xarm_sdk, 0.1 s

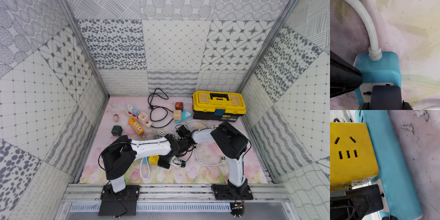R 174 39 39, -50 76 -42, 26 -34 -91, 0. L 148 75 60, 5 18 -98, -96 26 0, 28. Camera -114 71 868, 63 -1 -78, 0 -100 1
right.set_servo_cartesian([174.1, 38.7, 38.6, -115.1, -1.6, 34.2])
right.set_gripper_position(0)
left.set_servo_cartesian([148.4, 74.6, 59.5, -179.9, 10.6, -105.3])
left.set_gripper_position(268)

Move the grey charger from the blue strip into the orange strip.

right.set_servo_cartesian([171.5, 27.0, 11.0, -120.2, 1.1, 33.5])
left.set_servo_cartesian([144.9, 80.4, 72.2, -181.2, 11.8, -105.5])
left.set_gripper_position(0)
